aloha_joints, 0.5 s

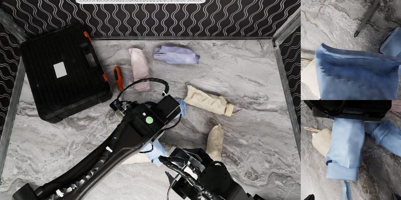R joints 47 59 45 -31 -1 -2, 208 -78 187, 46 54 -71, 75 -66 0, 78. L joints -46 121 107 -78 -14 -91, 308 46 121, 14 20 -97, 71 -71 -4, 55. Camera 205 -3 754, 32 0 -95, 0 -100 0
[-0.811, 2.114, 1.870, -1.364, -0.241, -1.590, 0.58, 0.827, 1.034, 0.790, -0.548, -0.025, -0.028, 0.83]

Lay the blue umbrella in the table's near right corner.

[-0.793, 2.063, 1.864, -1.391, -0.253, -1.617, 0.16, 0.869, 1.052, 0.839, -0.591, -0.008, -0.010, 0.83]
